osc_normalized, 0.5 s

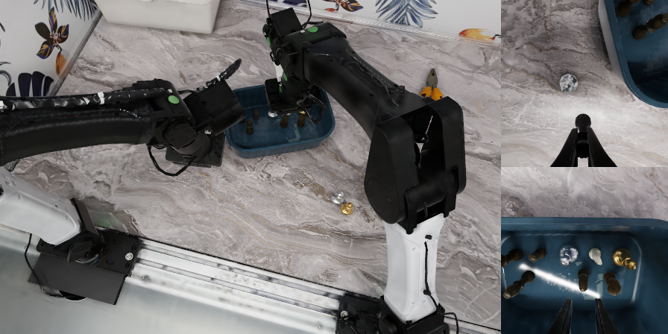R 380 -18 78, 19 8 -98, 43 -90 0, 23. L 224 124 78, 24 1 -97, 12 -99 2, 11. Camera -49 -50 722, 39 11 -92, 25 -97 -1

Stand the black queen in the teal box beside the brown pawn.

[-0.260, -0.256, 0.049, 0.000, -0.014, 0.083, 0.50, 0.152, -0.111, 0.197, 0.007, 0.003, 0.081, 1.00]
